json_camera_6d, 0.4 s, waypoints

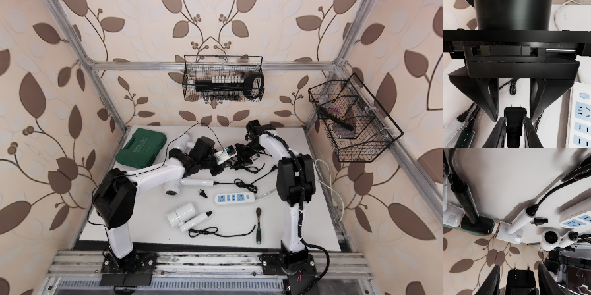R 42 72 889, -69 53 50, 34 84 -42, 40. L 23 70 866, 68 8 73, 35 84 -42, 19. Camera 878, -1 -63 -78
{"right": {"position": [0.042, 0.072, 0.889], "rotation": [0.642, 0.116, 0.758, 0.340, 0.843, -0.417], "gripper": 0.040}, "left": {"position": [0.023, 0.070, 0.866], "rotation": [0.648, -0.541, -0.536, 0.351, 0.837, -0.420], "gripper": 0.019}}

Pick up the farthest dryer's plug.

{"right": {"position": [0.112, 0.046, 0.894], "rotation": [0.809, 0.198, 0.553, 0.148, 0.842, -0.518], "gripper": 0.040}, "left": {"position": [0.012, 0.090, 0.857], "rotation": [0.624, -0.719, -0.305, 0.571, 0.686, -0.450], "gripper": 0.000}}
